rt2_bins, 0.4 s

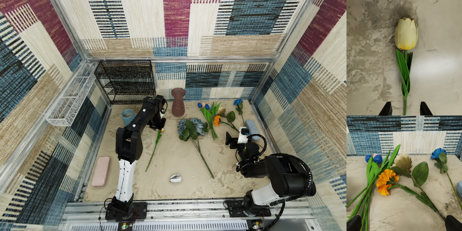R 371 -309 105, 98 1 -18, 1 -100 -3, 91. L 417 160 98, -1 0 -100, -25 -97 0, 28. Camera -85 59 870, 62 0 -78, -2 -100 -2

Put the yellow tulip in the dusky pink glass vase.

0 128 128 128 128 128 128 0 132 127 92 128 128 128 183
